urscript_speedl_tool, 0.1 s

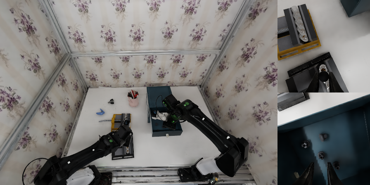R 153 711 364, -23 96 13, 29 -6 95, 24. L -95 815 335, 20 82 54, 94 -1 -33, 16. Camera 904, -1 75 66, 100 2 0

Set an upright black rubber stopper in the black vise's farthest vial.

speedl(in_tool([-0.005, 0.003, 0.041, 0.06, -0.14, 0.03]), a=5) # right
rq_move(187) # right
speedl(in_tool([-0.014, -0.001, 0.017, 0.03, -0.12, 0.02]), a=5) # left
rq_move(221) # left
